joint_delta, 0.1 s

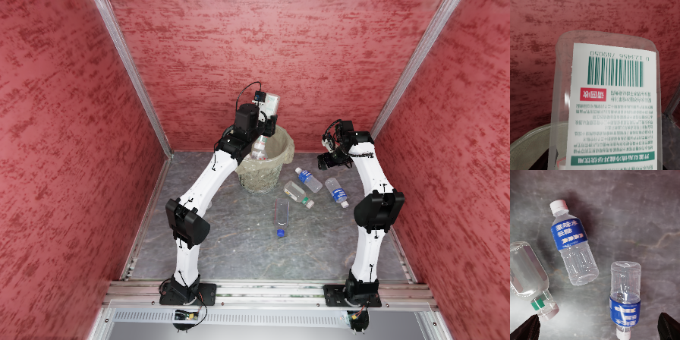R joints 3 122 130 -76 -1 -14, 482 -271 208, 35 3 -94, 29 -95 8, 86. L joints -30 114 127 -22 -5 -6, 518 18 435, 89 -42 -17, -41 -91 8, 58. Camera -126 68 903, 63 -1 -77, 1 -100 1

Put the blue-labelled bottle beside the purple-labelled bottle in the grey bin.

R480549496455542482501 L505528532601530522460
